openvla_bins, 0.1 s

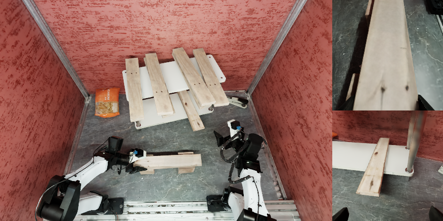R 289 97 895, -37 -56 74, 92 -33 20, 91. L -111 269 918, 85 27 45, 6 80 -60, 65. Camera 1005, -2 -56 -83

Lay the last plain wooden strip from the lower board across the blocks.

128 128 129 129 128 128 253 128 129 130 128 126 129 128
